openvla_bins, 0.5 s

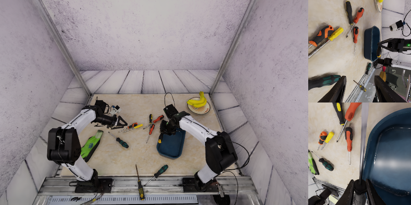R 56 195 860, -39 50 77, 89 42 18, 20. L -200 149 845, 81 37 46, 59 -39 -71, 51. Camera 889, -1 -66 -75

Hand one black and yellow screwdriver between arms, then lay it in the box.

142 159 138 126 160 114 0 80 129 125 145 111 133 149
